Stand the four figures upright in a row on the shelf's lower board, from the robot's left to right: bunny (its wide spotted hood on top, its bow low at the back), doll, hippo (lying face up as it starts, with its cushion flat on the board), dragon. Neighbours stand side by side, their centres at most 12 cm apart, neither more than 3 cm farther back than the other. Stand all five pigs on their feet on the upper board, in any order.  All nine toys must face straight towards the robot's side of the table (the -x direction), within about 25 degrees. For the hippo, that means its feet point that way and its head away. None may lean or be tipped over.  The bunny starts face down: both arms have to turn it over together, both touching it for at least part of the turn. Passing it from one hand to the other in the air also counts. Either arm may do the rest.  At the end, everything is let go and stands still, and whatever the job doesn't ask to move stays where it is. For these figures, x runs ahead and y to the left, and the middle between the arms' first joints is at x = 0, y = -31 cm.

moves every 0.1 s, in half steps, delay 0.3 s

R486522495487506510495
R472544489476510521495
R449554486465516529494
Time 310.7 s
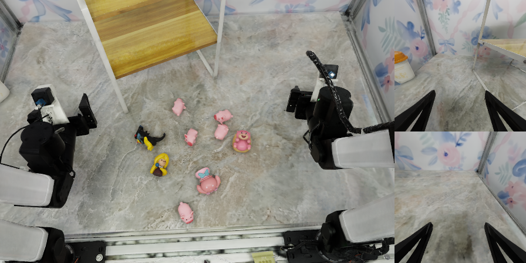C564 R577656363522543588598490481092 L419648347484519597599501516092

R435552487461520532494
R455538487468518524495
R456536478467520520500
R450536470463522518500
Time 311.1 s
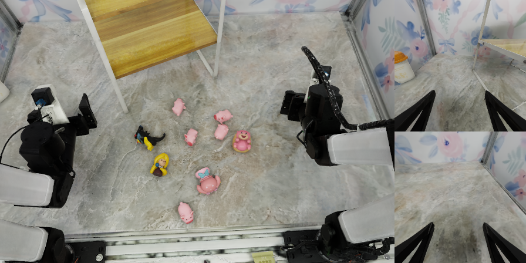C564 R571661362519553583598497480085 L419648347484519597599501516092

R442530474465522517500
R433518471466520518500
R438516464464522515500
R436512458463522513500
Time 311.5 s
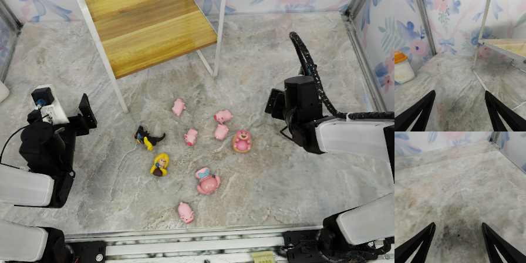C564 R560664362515566573597506475082 L419648347484519597599501516092

R456512466470518507500
R461508462472518506500
R458504459471518505500
R438494462469516509500
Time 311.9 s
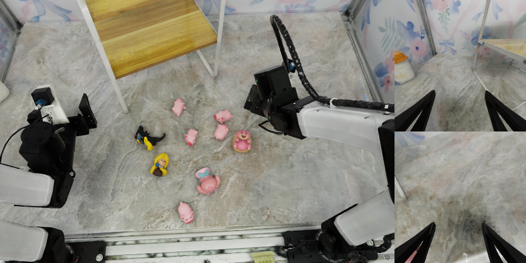C564 R546664360510577563594513470082 L419648347484519597599501516092

R447494467475512507500
R451496465472512506500
R450500458468512507500
R433494458466510511500
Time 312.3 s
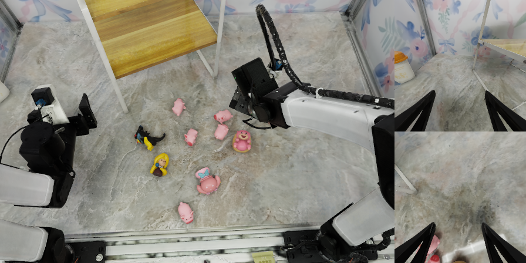C564 R536663357508584554592515464082 L419648347484519597599501516092

R447494463472508509500
R448494459472508509500
R446496458467510510500
R433492458466510511500
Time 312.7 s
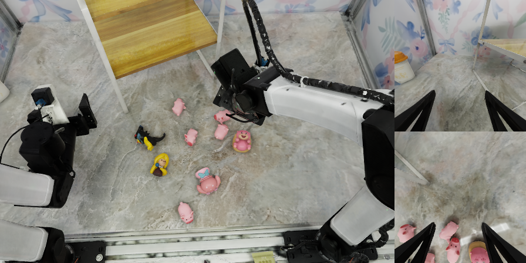C564 R525660354503589545590517459082 L419648347484519597599501516092

R424490457464510512500
R427494450461512512500
R433498448459514509500
R433502445459514509500
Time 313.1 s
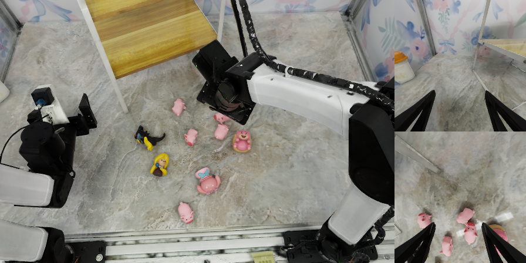C564 R514658351496594535587520455082 L419648347484519597599501516092

R432502444459514506500
R432504441459514506500
R428506442461514505500
R429512443461514505500
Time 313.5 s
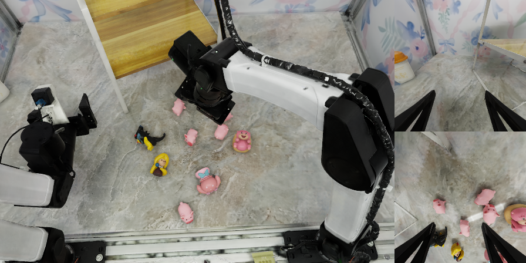C564 R500656347488597521582522448082 L419648347484519597599501516092

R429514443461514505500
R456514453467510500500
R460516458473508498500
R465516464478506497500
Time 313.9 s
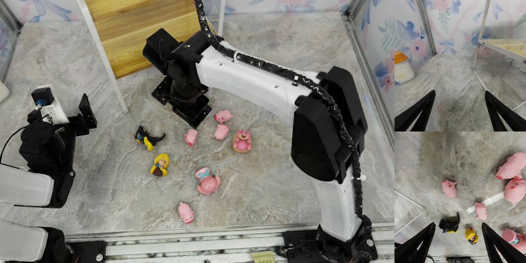C564 R485656342481598508578520441082 L419648347484519597599501516092

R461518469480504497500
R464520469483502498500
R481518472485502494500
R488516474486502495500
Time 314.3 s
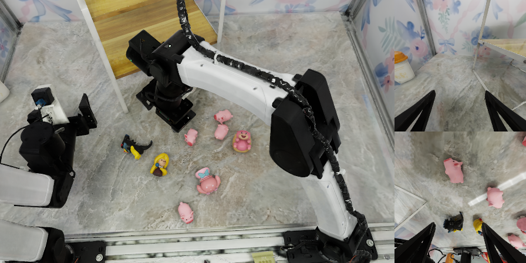C564 R476657339476597499575518437082 L419648347484519597599501516092

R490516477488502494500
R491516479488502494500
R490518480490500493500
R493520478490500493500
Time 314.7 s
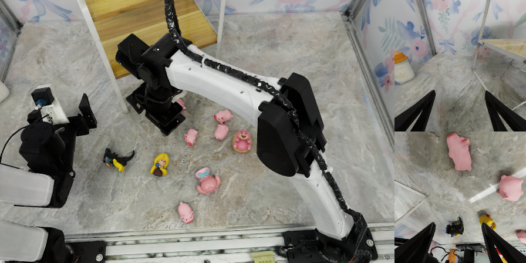C564 R470658337474596496575517436082 L419648347484519597599501516092

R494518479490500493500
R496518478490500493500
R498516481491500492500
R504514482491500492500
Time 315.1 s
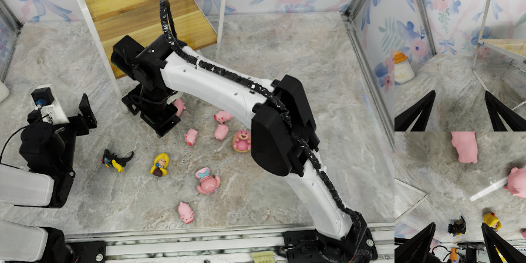C564 R467659336473596494574517435082 L419648347484519597599501516092

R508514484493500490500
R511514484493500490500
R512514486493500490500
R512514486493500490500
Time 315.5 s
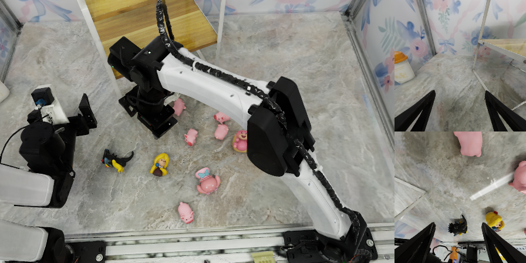C564 R465659336472596493574517435082 L419648347484519597599501516092

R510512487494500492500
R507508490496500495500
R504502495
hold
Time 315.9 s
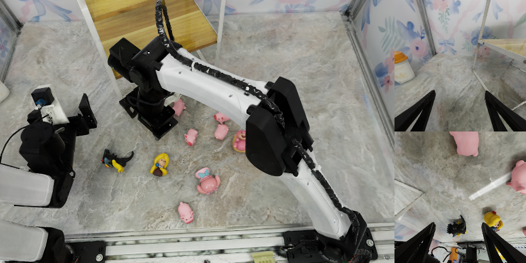C564 R466660335474596491574514434082 L419648347484519597599501516092

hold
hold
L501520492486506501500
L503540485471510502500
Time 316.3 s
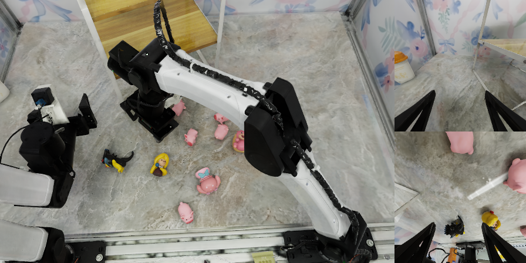C564 R467661334475596490575512434082 L419648347484519597599501516092

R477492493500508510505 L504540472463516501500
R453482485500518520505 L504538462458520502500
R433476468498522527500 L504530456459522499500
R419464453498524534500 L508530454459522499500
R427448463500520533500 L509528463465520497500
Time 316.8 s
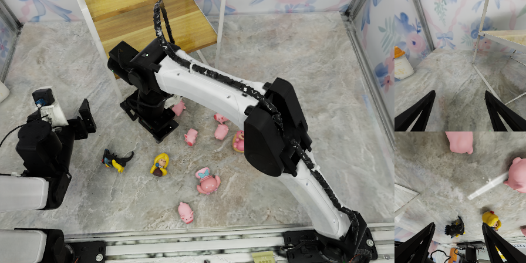C564 R466662333475596490573512433085 L419650344487529595599502513092

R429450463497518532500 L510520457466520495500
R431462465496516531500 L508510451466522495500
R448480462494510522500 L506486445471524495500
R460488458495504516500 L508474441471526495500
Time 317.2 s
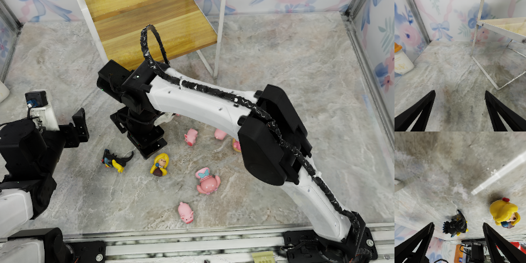C564 R458664324468594488566513426086 L418651338494542591600503505092

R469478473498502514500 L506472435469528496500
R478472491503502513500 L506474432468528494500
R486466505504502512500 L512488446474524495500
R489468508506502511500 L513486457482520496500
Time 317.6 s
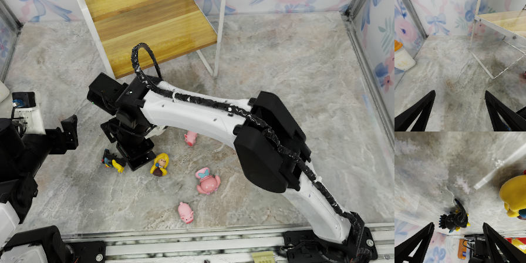C564 R452666317462591486562513423086 L416646331500550586600502498092

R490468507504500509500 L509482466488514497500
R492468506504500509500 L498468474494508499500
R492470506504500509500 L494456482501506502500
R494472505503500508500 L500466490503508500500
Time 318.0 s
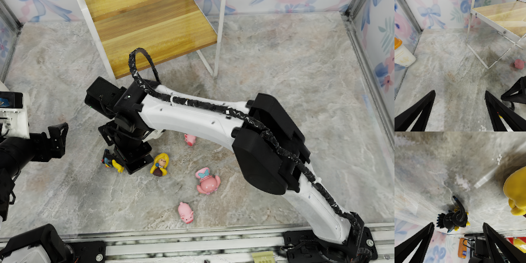C564 R451667316461591485561514422086 L414642324507560580600500491092

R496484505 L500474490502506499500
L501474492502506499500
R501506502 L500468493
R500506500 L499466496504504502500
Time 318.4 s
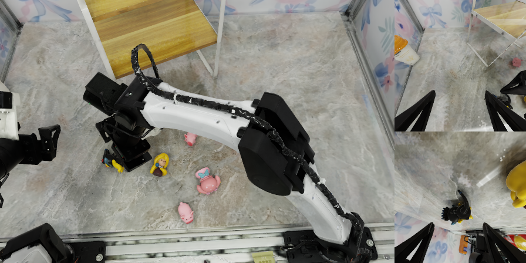C564 R450662317457590487561518423086 L412638321507561579600500491092

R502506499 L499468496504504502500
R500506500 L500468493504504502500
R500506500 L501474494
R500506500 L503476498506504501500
